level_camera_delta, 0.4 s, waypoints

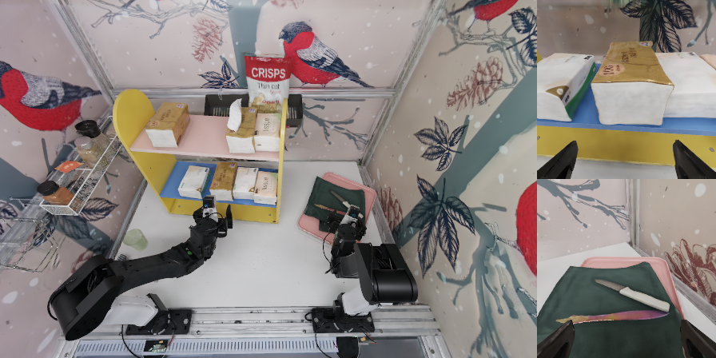R 318 785 458, 39 21 90, 91 4 -41, 94. L -192 717 453, 3 23 97, 100 2 -4, 87. Camera 899, 0 77 64, 100 0 0

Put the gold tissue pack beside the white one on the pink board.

R500500500 L510498574500501500499
